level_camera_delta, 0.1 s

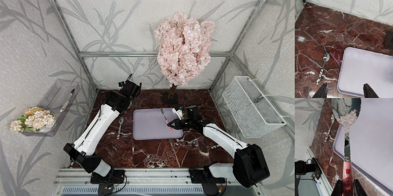R 146 738 376, -79 58 21, 61 70 38, 14. L -120 570 438, -10 78 62, 96 -9 26, 52. Camera 890, 0 77 64, 100 1 0

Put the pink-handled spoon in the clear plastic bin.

R459459506507489516486 L527509493498500489501
